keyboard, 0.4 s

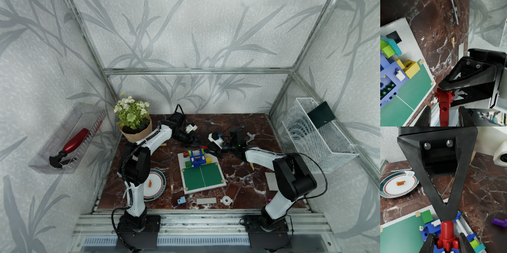R 85 745 467, -92 35 19, 23 6 97, 27. L 48 726 475, 82 56 -11, 55 -83 -9, 30. Camera 902, 0 77 64, 100 1 0

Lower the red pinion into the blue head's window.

R> x27 L> x1
